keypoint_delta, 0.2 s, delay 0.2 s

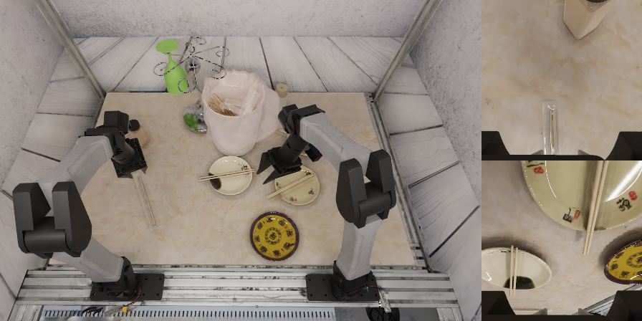R 67 751 383, -37 91 -20, 47 0 -88, 36. L -336 789 412, -11 95 30, 92 -2 40, 40. Camera 866, 0 86 51, 100 0 0

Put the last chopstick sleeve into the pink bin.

R499504500503501495499500503 L493516501484501498495499496
